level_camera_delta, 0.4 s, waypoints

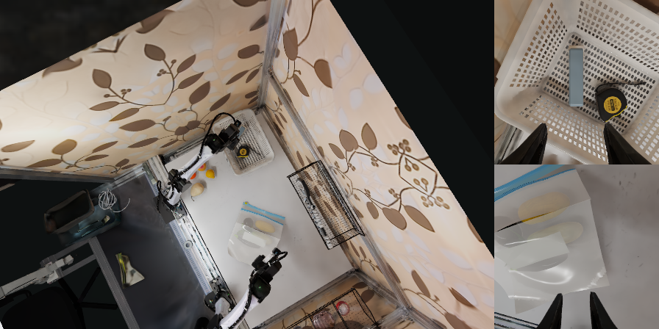R 94 1225 -361, 15 97 18, 76 0 -65, 28. L -83 1230 275, 20 93 31, 82 2 -58, 59. Camera 1404, 0 99 11, 100 0 0

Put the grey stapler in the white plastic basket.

done
